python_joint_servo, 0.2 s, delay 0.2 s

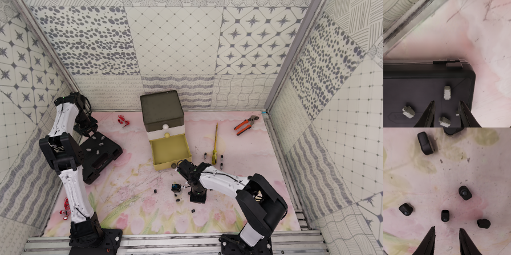R joints 48 95 55 -50 1 -37, 177 -107 38, -1 -1 -100, 100 -8 -1, 31. L joints 18 138 134 -82 -4 -40, 454 462 103, 4 7 -100, 85 -52 -1, 31. Camera -91 -79 908, 61 2 -79, 4 -100 1
right.servo_j([0.846, 1.651, 0.959, -0.876, 0.017, -0.652])
right.gripper.move(0.031)
left.servo_j([0.311, 2.403, 2.337, -1.435, -0.065, -0.704])
left.gripper.move(0.031)

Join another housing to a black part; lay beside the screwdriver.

right.servo_j([0.852, 1.642, 0.953, -0.872, 0.016, -0.663])
right.gripper.move(0.032)
left.gripper.move(0.032)
